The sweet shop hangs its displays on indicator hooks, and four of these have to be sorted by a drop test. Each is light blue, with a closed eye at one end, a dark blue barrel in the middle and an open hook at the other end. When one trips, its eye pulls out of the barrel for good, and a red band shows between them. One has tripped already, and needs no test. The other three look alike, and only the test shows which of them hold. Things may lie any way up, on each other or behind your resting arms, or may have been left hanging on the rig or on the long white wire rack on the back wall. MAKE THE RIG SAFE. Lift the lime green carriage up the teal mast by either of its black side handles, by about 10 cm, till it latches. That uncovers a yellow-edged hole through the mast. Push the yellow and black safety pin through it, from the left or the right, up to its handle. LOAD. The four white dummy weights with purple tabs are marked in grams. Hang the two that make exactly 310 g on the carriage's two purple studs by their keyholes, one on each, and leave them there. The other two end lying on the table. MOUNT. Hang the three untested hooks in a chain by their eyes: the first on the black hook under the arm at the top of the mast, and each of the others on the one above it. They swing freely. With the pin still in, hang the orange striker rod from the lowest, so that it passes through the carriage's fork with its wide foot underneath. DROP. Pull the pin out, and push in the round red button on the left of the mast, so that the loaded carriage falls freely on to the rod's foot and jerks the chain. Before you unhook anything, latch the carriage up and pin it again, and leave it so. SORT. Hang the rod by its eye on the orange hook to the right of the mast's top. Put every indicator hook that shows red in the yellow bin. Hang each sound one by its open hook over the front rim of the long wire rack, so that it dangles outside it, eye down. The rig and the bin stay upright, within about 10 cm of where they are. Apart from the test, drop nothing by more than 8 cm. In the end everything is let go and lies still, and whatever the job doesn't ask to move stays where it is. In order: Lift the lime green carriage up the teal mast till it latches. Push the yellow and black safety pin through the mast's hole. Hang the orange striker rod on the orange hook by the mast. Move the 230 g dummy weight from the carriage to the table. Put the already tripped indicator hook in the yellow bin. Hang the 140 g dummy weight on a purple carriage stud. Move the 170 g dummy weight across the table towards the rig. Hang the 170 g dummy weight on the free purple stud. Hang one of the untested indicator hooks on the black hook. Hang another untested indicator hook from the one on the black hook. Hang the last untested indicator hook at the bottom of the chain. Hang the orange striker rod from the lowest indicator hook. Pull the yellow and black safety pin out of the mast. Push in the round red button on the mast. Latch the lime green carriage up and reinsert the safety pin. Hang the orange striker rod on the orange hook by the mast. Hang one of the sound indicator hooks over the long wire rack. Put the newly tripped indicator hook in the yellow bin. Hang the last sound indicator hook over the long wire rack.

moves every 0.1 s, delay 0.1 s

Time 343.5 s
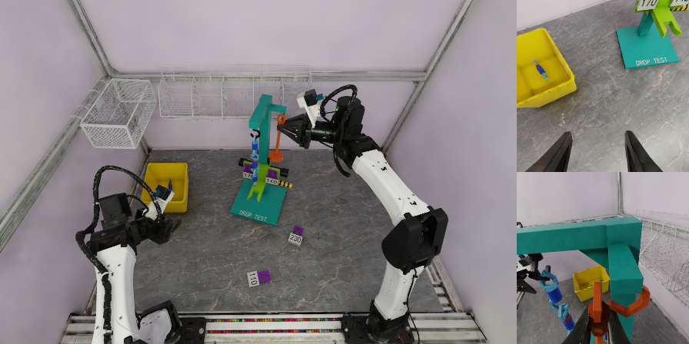C551 R517620393404508527528510596015 L437671343532571563589501454053

R503509512
R503510513
R502507510
R501503507
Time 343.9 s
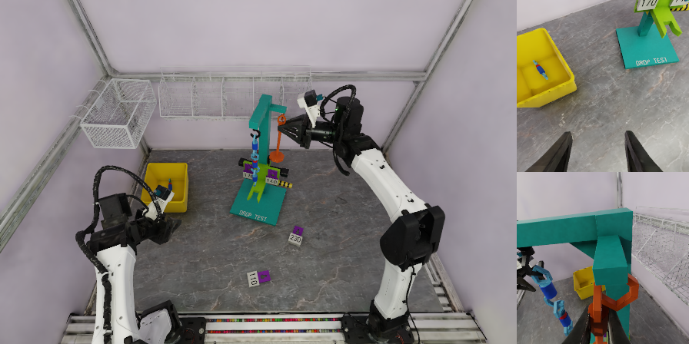C551 R518623395404509527528512595015 L437671343532571563589501454053

R501500505
R501500505
R501500505
R501501505
R501501505
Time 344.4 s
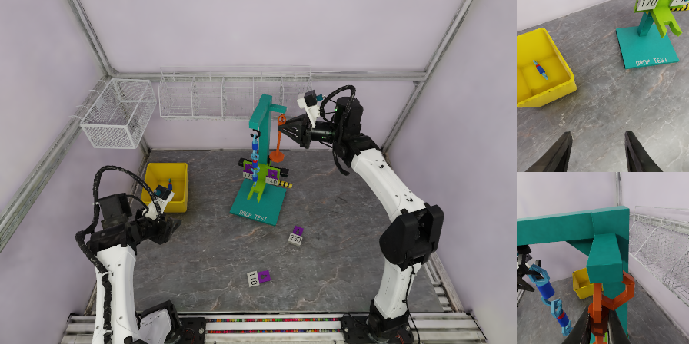C551 R518623396404509527528511595015 L437671343532571563589501454053

R501502504
R500503503
R500503501
R500502500
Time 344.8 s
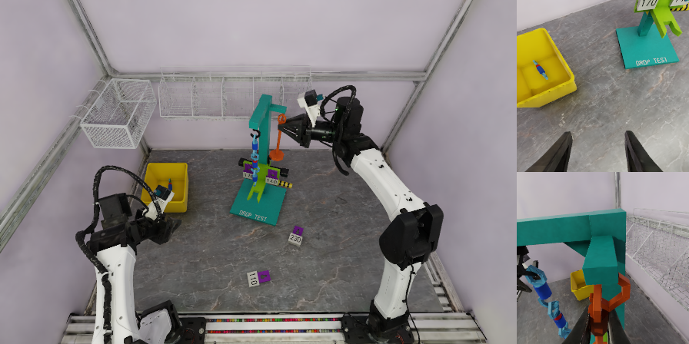C551 R518623396404508528529510595015 L437671343532571563589501454053

R500502500
R500502499
R500502499
R500502499
R500502499
R500502499
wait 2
